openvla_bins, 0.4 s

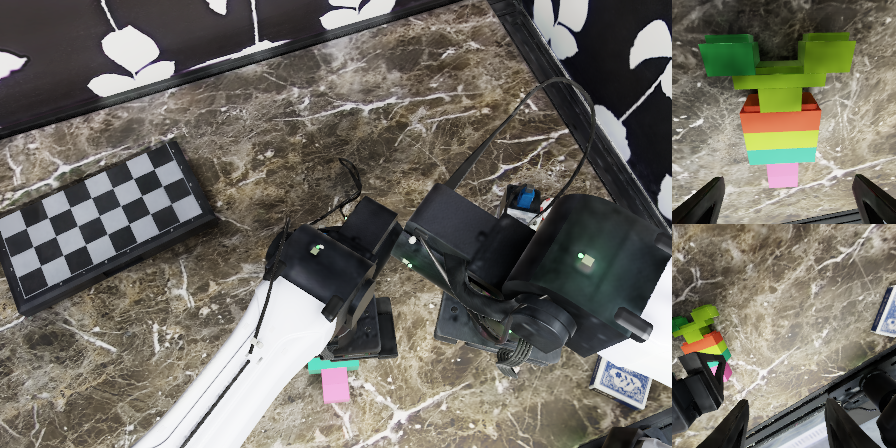R 146 95 565, 6 25 97, 97 23 -12, 53. L -2 145 682, 5 44 89, 100 -9 -1, 92. Camera 763, 0 -39 -92

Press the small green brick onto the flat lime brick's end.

128 128 128 128 128 128 149 128 128 129 128 128 128 255
